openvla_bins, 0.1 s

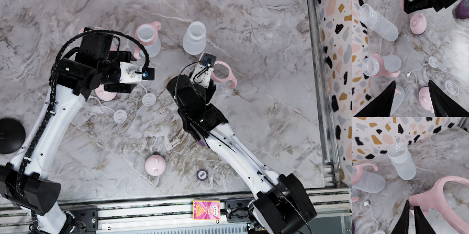R 60 -132 841, 8 -69 72, 95 27 15, 10. L -123 -128 806, 44 -14 89, -3 98 17, 63. Camera 943, 1 -10 -99

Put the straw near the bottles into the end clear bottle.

121 125 127 134 132 119 0 123 136 131 127 121 139 169
